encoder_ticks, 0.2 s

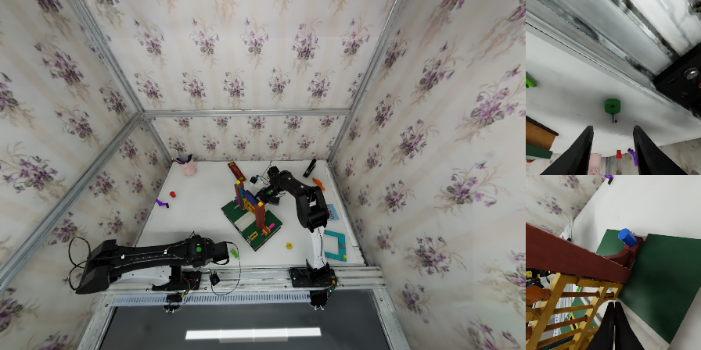R joints 20 121 91 -54 -55 -34, 340 -32 106, -22 80 -56, 76 -22 -61, 0. L joints -74 68 39 -66 -17 71, 88 184 60, 26 19 -95, -56 83 1, 46. Camera -128 -71 883, 65 -1 -76, -2 -100 0
2273,3428,3079,1433,1423,1657,0,1208,2824,2488,1294,1849,2857,46

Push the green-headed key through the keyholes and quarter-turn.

2273,3428,3079,1433,1423,1657,0,1213,2822,2486,1297,1855,2863,46
